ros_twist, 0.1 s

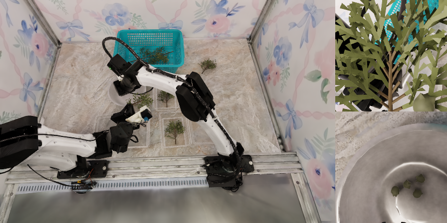R 349 150 79, 29 38 -88, 52 -83 -19, 12. L 222 102 145, 98 -11 -16, -19 -49 -85, 7. Camera -169 -39 838, 46 -2 -89, -4 -100 0

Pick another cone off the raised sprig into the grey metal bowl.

right_twist: {linear: {x: 0.002, y: 0.005, z: -0.024}, angular: {x: -0.03, y: 0.00, z: 0.05}}
right_gripper: {position: 0.000}
left_twist: {linear: {x: 0.000, y: -0.002, z: 0.004}, angular: {x: -0.53, y: 0.05, z: 0.10}}
left_gripper: {position: 0.000}
